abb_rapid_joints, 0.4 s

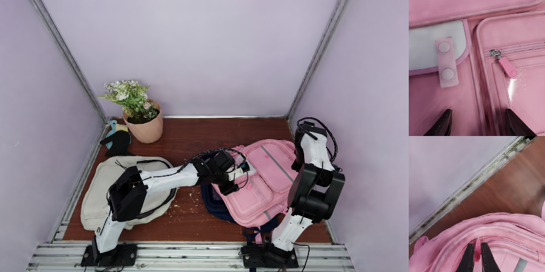R joints -20 103 87 -73 25 108, 290 -488 142, -14 -39 -91, -78 61 -14, 6. L joints -60 123 97 -27 7 12, 264 -185 100, 19 -59 -79, -96 -28 -1, 57. Camera -120 -71 876, 64 2 -77, 1 -100 -1
T_ROB_R: MoveAbsJ [-20.2,102.8,86.9,-73.0,24.5,108.2], vmax, fine, tool0;
T_ROB_R: g_MoveTo 6.0;
T_ROB_L: MoveAbsJ [-60.0,123.5,97.4,-26.6,7.4,11.8], vmax, fine, tool0;
T_ROB_L: g_MoveTo 56.5;

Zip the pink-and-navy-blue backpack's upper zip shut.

T_ROB_R: MoveAbsJ [-20.5,104.3,88.8,-67.8,24.4,95.2], vmax, fine, tool0;
T_ROB_R: g_MoveTo 0.0;
T_ROB_L: MoveAbsJ [-59.8,124.6,96.5,-30.2,7.7,11.8], vmax, fine, tool0;
T_ROB_L: g_MoveTo 56.3;
